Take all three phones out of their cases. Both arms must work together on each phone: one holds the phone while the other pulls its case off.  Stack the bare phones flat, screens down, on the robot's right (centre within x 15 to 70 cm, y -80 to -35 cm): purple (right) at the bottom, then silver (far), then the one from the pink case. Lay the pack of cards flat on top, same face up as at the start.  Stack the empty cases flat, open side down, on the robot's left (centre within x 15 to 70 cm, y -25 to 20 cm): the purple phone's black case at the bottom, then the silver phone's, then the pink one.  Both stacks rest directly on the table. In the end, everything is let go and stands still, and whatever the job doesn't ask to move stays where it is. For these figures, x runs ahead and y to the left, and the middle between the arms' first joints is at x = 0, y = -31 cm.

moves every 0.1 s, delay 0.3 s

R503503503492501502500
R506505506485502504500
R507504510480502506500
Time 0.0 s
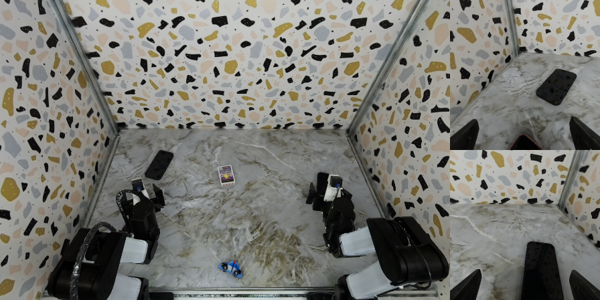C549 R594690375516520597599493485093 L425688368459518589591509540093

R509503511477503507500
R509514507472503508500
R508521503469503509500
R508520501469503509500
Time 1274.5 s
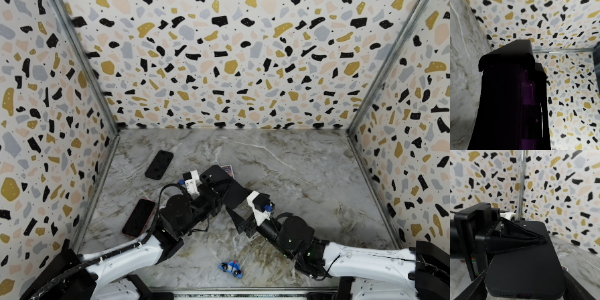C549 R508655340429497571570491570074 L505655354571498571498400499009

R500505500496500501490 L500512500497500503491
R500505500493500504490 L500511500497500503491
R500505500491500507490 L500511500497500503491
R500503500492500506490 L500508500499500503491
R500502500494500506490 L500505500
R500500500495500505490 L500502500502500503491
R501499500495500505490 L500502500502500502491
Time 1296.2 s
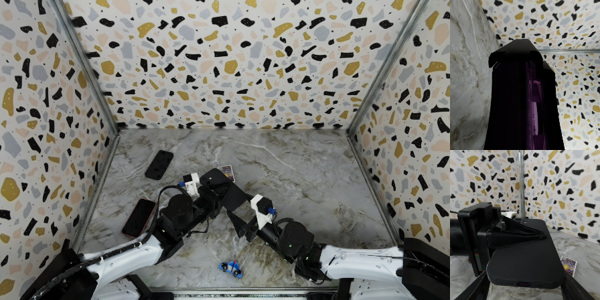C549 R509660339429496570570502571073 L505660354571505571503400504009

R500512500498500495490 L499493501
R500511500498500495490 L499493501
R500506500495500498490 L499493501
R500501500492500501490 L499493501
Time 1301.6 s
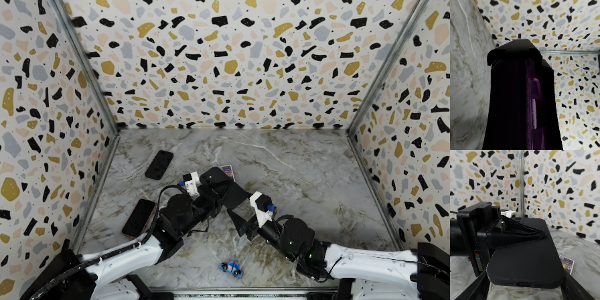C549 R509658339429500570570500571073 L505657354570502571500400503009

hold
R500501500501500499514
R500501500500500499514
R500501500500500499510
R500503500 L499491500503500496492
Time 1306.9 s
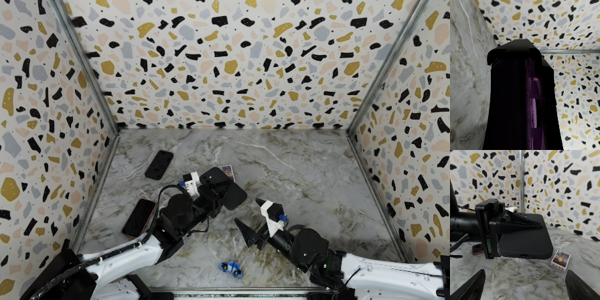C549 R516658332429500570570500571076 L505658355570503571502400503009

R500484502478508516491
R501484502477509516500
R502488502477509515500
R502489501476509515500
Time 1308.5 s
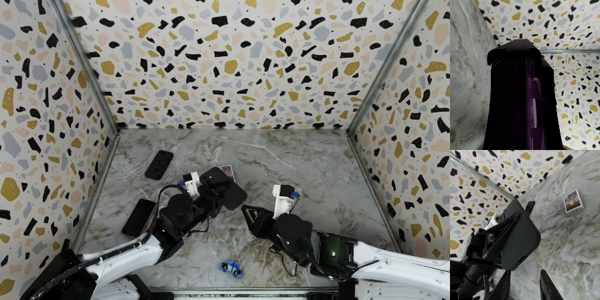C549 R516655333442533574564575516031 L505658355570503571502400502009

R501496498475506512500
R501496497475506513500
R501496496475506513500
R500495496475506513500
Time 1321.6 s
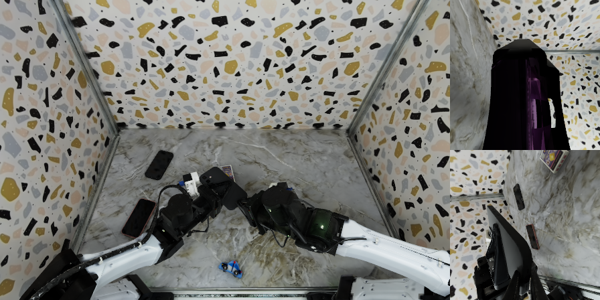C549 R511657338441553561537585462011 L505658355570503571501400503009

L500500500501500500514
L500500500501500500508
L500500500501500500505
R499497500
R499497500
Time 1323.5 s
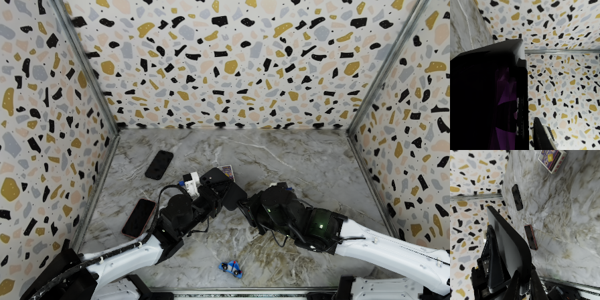C549 R512658338441554560538584462011 L505658355570502571501400502017

R500498499 L500503500499500500517
R500496499 L500504500499500500517
R499495499 L500507500498500501509
R499495500 L500511500497500502500
R499495500 L500511500497500502500
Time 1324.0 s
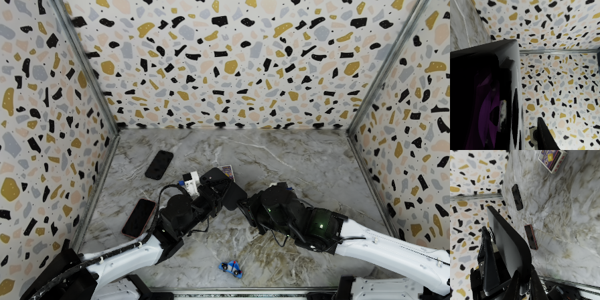C549 R512658338441554560538584462011 L505656355571500571500400500029

R499495500 L500511500497500502500
R499495500 L500511500497500502500
R499495499 L500511500497500503500
R499495500 L500510500497500502500
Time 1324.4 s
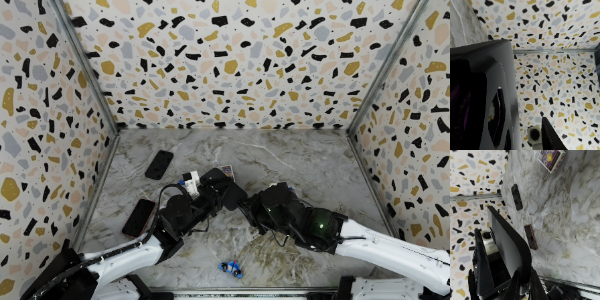C549 R512658338441554560538584461011 L505656354571499571499400499033

R498494500 L500508500497500502500
R498493500 L500508500497500502500
R498493501 L500507500497500502500
R498493501 L500507500497500502500
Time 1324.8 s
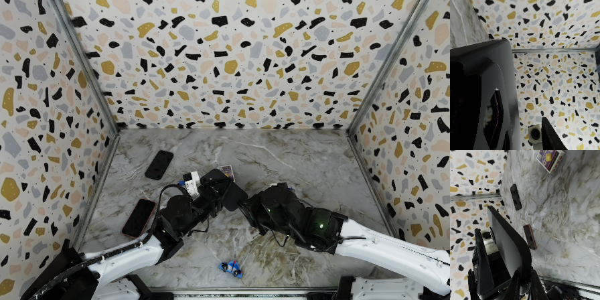C549 R512658338442555560539583461011 L505657354571499570499400500033

R498493501 L500507500497500502500
R498493501502500502490 L500506501
R497493502502500503490 L500505501
R497492502502500503490 L500503500
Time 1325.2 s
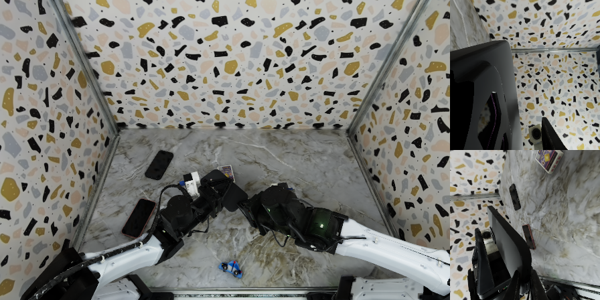C549 R512659338442556559540583461011 L505657354571500570500400500033

R497492502502500503490 L500502500
R497492502502500503491 L500501500
R497492502502500503491
R497493502502500503491
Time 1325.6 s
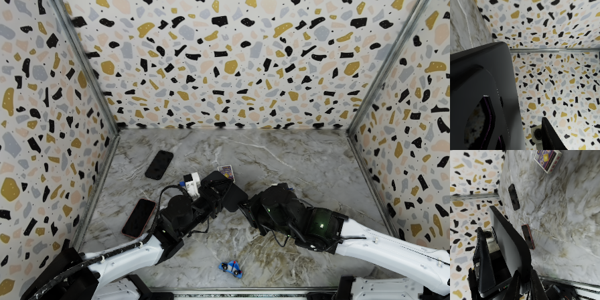C549 R512659338442556559540583460010 L505658354571502570501400502033

R497493502502500503491
R497494501502500502491 L500498500
R498495501 L500498500
R499496501 L500498500
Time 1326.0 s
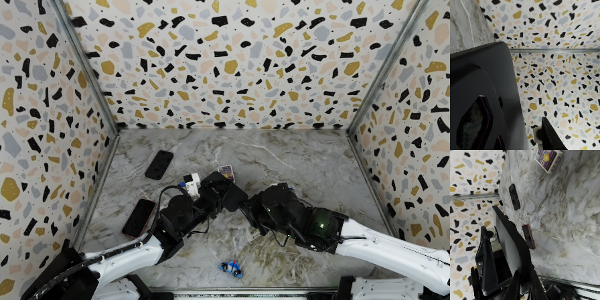C549 R512658338442556559540583461010 L505659354571503570502400503033

R500497501 L500498500
L500498500
L500498500
R501499501501501500509 L500498500
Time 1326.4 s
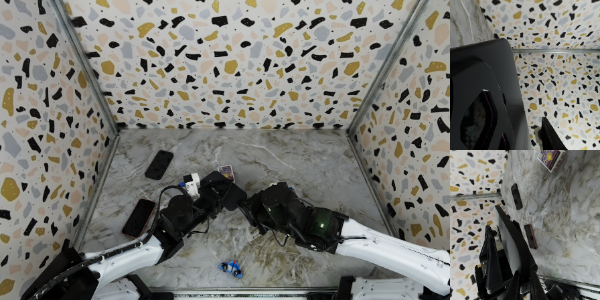C549 R512657338441555559539584461010 L505659354571503570502400503033

L500498500
hold
R502502500500501499509 L500497501
R503505499 L500497501
R503506499 L500497501
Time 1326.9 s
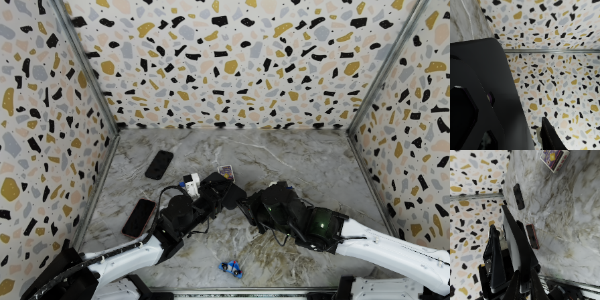C549 R511656339440553560537585462011 L505659354571503570502400503033

R503506498 L500497501
R503506498 L500497501
R503506498 L500497501
R503506498 L500497501
R503506499 L500497501
R503506499 L500497501
R503506499 L500497501
R502506499 L500497501
R502506499 L500497501
R502506499 L500497501
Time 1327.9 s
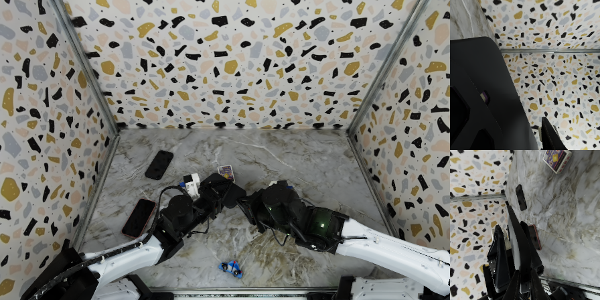C549 R511655339440552561536585463011 L505660354571504570502400503033

R502506499 L500497501
R502506499 L500497501
R501506499 L500497500
R501507499 L499496500501499499495
R501508499 L499495501501499499495
R501509499 L499495500501499500495
R501510499 L500495500501500500495
R501510499 L500495500501500500495
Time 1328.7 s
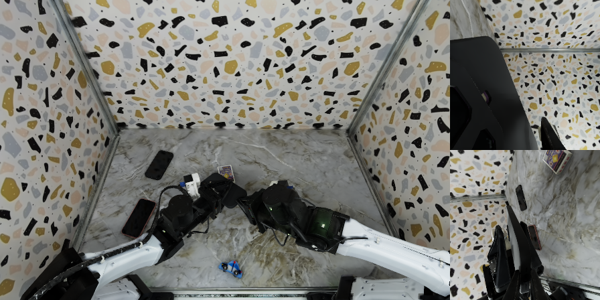C549 R511655339441552561536586463011 L505659354571503570502400503031

R500509499 L500496500501500500495
R500509499 L500496500501500499495
R500509499 L500496499501500499495
R500509499 L500496499501500499495
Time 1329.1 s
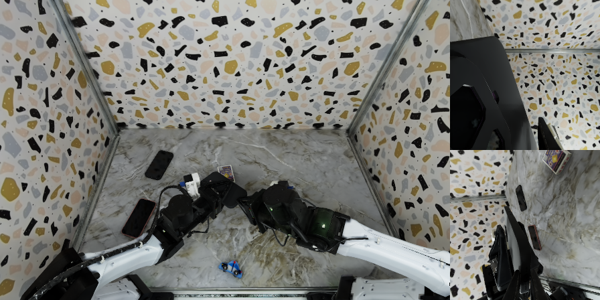C549 R512655339441552562536586463011 L505659354571503570502400503025

R500507499 L501496499501500499495
R500505500 L501496499501500499495
R499503500 L501496499501500499495
R499502500 L501496499501501499495
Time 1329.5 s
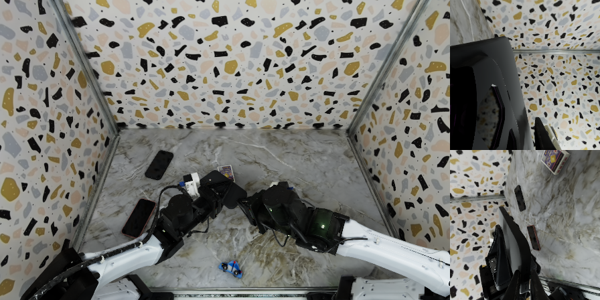C549 R512657339441552561536585462011 L505659355571503571502400503018

R499502500 L501496498501501500495
R499502500 L501496498501501500495
R499502500 L501497499501500500495
R499502500 L500499499501500500495
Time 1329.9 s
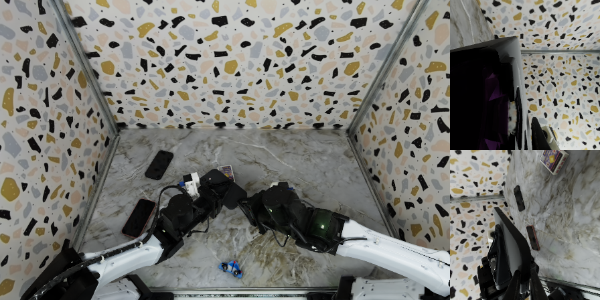C549 R512657339441553561537585462011 L505659355570503571502400503012

L500501499500500500495
R499502500 L500501499500500500495
L500501499500500500495
L500501499500500500508
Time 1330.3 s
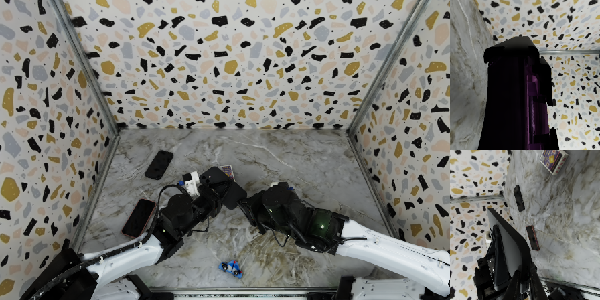C549 R512657339441553561537585462011 L505658355570502571501400502009

hold
hold
hold
hold
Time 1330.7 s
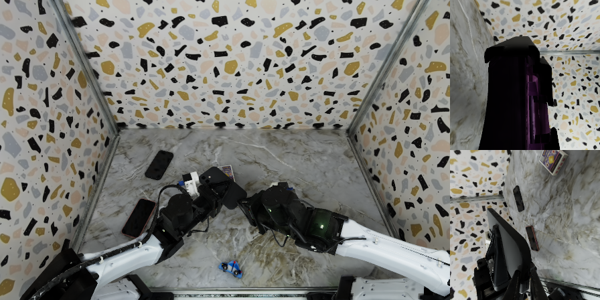C549 R512657339442553561537585462011 L504658355570503572502400502009

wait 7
R500500499499499501515
R500500499500499501515
R500499500500500501509
R500498501 L500502500
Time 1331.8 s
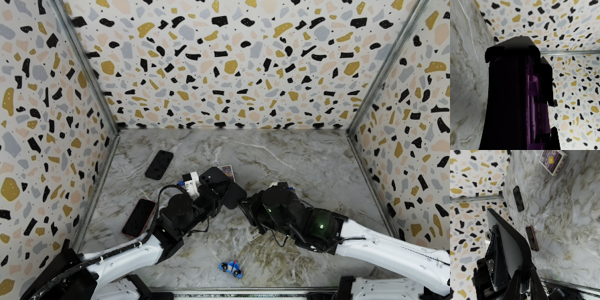C549 R512658339442553561538585462014 L504658355570503572502400502009

R500497501 L500502500
R500497501 L500502500
R500497501 L500502500
R500497501 L500502500
R500497501 L500502500
R500498501 L500502500
R500497501 L500502500
R500497501
R500497501
R500497501
R500497501
R500498501
R500497501
R500498501
R501498501
R501498501 L499502501499500500490
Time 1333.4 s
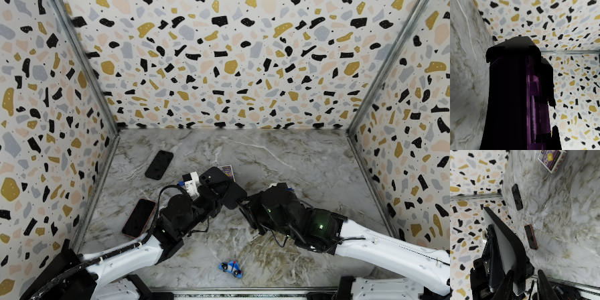C549 R512658338441554560538584462025 L505658355570502571501400502009

R500498501 L500502501
L500502501
L500502500
L500502501
L500502501
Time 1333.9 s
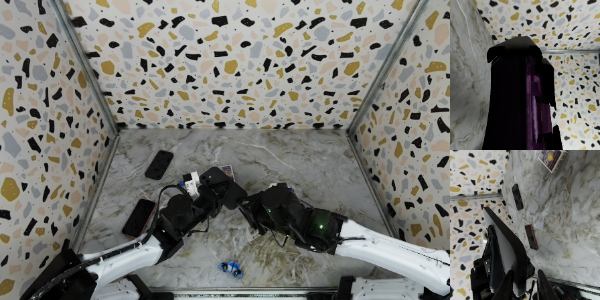C549 R512658338441554560538584462025 L505657354570502571501400502009

L500502501
L500502500
L500502500
hold
L500502500
L500502500
hold
L500502501
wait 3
L500502501
hold
hold
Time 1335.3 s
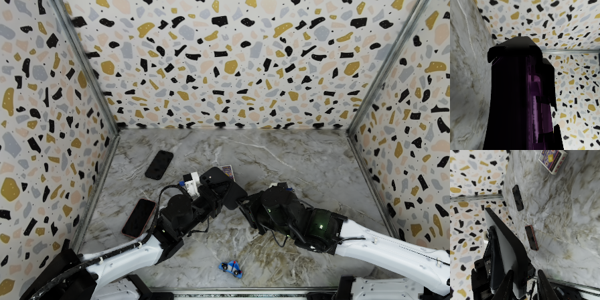C549 R512658339441553561538585462025 L505658354571502571500400502009

hold
hold
R500499499500499500475
R500499499500499500475
R500501498499499499488
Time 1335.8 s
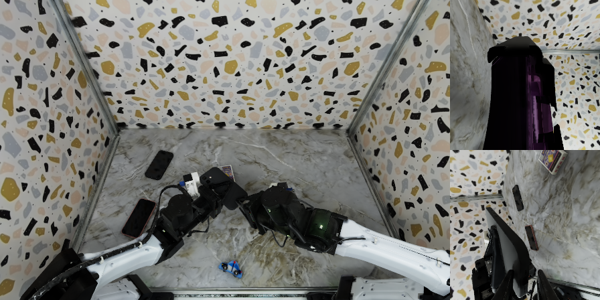C549 R512658339441553561538585462025 L505658354571502571501400502009

R500501498500499499489
R500501498500499499489
R501502499
hold
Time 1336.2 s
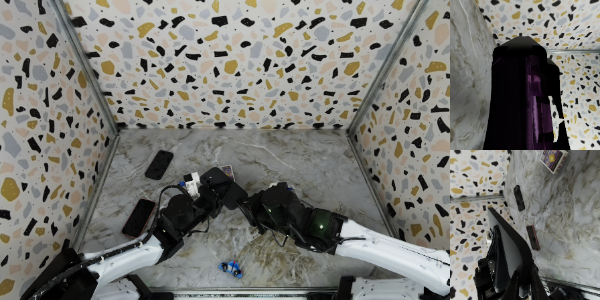C549 R512657339441553561536585462012 L505658354571502571501400503009

hold
R500501498
R500502498
R501501499
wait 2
R500502499
hold
R501502499
hold
R501502499
R501501499500499499514
R501501499500499499508
R501501499500500499505
R499498501
R499498502499502502500
R499498502499502502500
R499498502499502502500
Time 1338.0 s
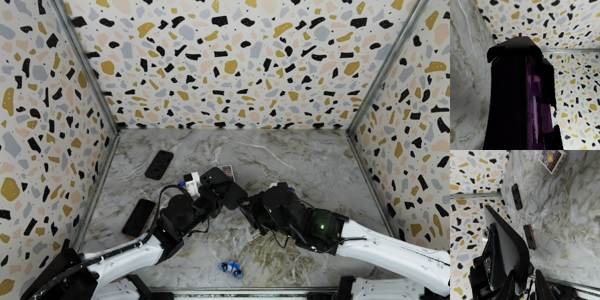C549 R512658338441554560540584464020 L505658354571502571501400502009

R499498501499502502500
R499498502
R499498502
R499498502
R499498501
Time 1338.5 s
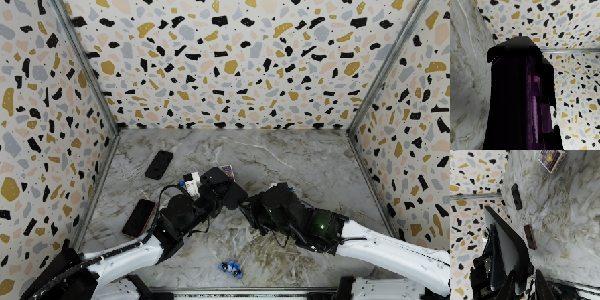C549 R512658338441554560539584462020 L505658354571502571501400502009

R499498502
R499498502
R499498502
R499498501501500501480
